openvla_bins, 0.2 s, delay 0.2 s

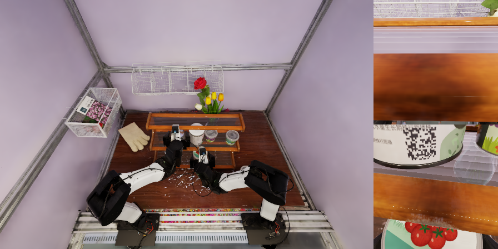R 80 179 896, -12 -52 84, 99 -12 6, 92. L -51 48 837, 1 -65 76, 100 1 -1, 90. Camera 891, -1 -64 -77

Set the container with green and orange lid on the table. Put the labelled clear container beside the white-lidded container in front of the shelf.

128 128 128 128 128 128 255 128 128 127 128 128 128 250
